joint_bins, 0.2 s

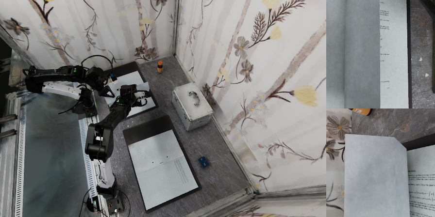R joints 56 117 82 3 4 71, 329 177 135, 53 66 -53, -2 -62 -79, 95. L joints -17 35 33 -51 11 -29, 177 219 129, 50 -34 -80, 1 -91 40, 0. Camera 229 -466 1012, 20 46 -86, 92 -40 0

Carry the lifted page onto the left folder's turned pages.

128 128 128 128 128 128 255 128 128 128 128 128 128 0
